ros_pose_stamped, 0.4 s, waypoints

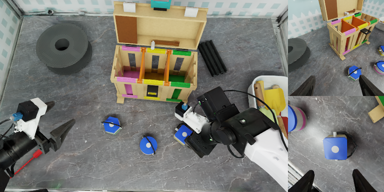R 214 -152 90, 2 22 -97, 74 -66 -13, 67. L 246 233 205, 73 -55 -41, -61 -79 -1, 72. Camera 122 1 729, 33 2 -94, 3 -100 -1
right_pose: {position: {x: 0.2143, y: -0.1517, z: 0.0901}, orientation: {x: -0.909, y: -0.400, z: -0.055, w: 0.098}}
right_gripper: {position: 0.0670}
left_pose: {position: {x: 0.2458, y: 0.2330, z: 0.2053}, orientation: {x: 0.795, y: -0.271, z: 0.515, w: 0.171}}
left_gripper: {position: 0.0721}

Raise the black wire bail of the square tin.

right_pose: {position: {x: 0.2079, y: -0.1680, z: 0.1046}, orientation: {x: -0.880, y: -0.365, z: -0.132, w: 0.273}}
right_gripper: {position: 0.0683}
left_pose: {position: {x: 0.2458, y: 0.2330, z: 0.2050}, orientation: {x: 0.795, y: -0.270, z: 0.515, w: 0.171}}
left_gripper: {position: 0.0719}
